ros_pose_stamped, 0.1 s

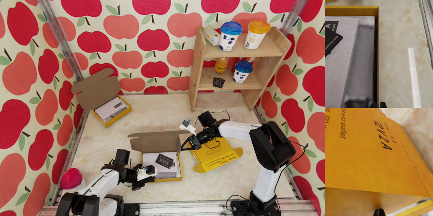R 256 -3 111, -29 87 -40, 56 -18 -81, 0. L 132 150 50, 3 -79 -61, -100 -4 0, 3. Camera -132 100 888, 64 -1 -77, -3 -100 -1
right_pose: {position: {x: 0.2556, y: -0.0033, z: 0.1114}, orientation: {x: -0.766, y: -0.333, z: -0.049, w: 0.548}}
right_gripper: {position: 0.0000}
left_pose: {position: {x: 0.1316, y: 0.1497, z: 0.0501}, orientation: {x: 0.648, y: -0.620, z: 0.318, w: 0.308}}
left_gripper: {position: 0.0029}

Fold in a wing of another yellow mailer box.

right_pose: {position: {x: 0.2532, y: -0.0029, z: 0.1085}, orientation: {x: -0.775, y: -0.327, z: -0.051, w: 0.539}}
left_pose: {position: {x: 0.1316, y: 0.1499, z: 0.0501}, orientation: {x: 0.648, y: -0.620, z: 0.318, w: 0.307}}
left_gripper: {position: 0.0000}
